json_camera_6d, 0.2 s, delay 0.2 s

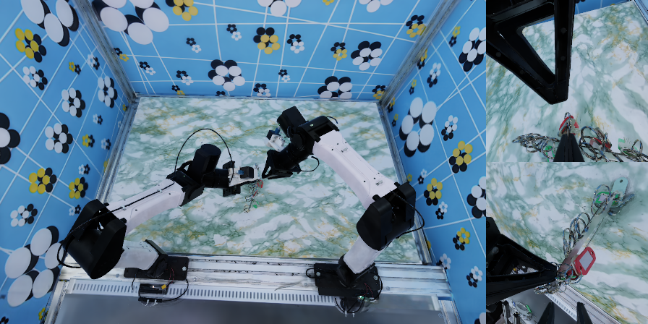R 77 42 813, -52 52 68, 83 11 55, 18. L 28 60 837, 88 9 47, 3 97 -25, 1. Camera 918, -1 -50 -87
{"right": {"position": [0.077, 0.042, 0.813], "rotation": [-0.213, -0.847, 0.486, 0.828, 0.107, 0.550], "gripper": 0.018}, "left": {"position": [0.028, 0.060, 0.837], "rotation": [0.476, -0.236, -0.847, 0.033, 0.967, -0.251], "gripper": 0.001}}

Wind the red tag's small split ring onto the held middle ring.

{"right": {"position": [0.083, 0.038, 0.806], "rotation": [-0.214, -0.845, 0.491, 0.829, 0.108, 0.548], "gripper": 0.018}, "left": {"position": [0.027, 0.059, 0.838], "rotation": [0.456, -0.451, -0.767, 0.174, 0.890, -0.421], "gripper": 0.000}}
